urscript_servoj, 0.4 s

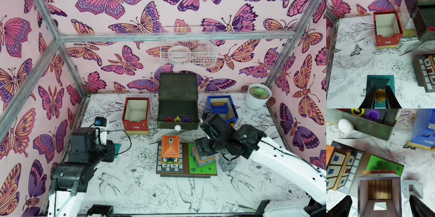R joints 47 78 75 -60 15 26, 250 -102 225, 48 15 -87, 30 -95 0, 85. L joints -4 44 58 -56 2 3, 233 281 274, 74 -9 -66, -13 -99 -1, 13. Camera -123 71 906, 64 0 -77, -1 -100 -1
servoj([0.8163, 1.3550, 1.3022, -1.0511, 0.2592, 0.4506]) # right
rq_move(23) # right
servoj([-0.0711, 0.7592, 1.0182, -0.9851, 0.0307, 0.0540]) # left
rq_move(220) # left

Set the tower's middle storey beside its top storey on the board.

servoj([0.8110, 1.3541, 1.2711, -1.0062, 0.2518, 0.4357]) # right
rq_move(24) # right
rq_move(236) # left
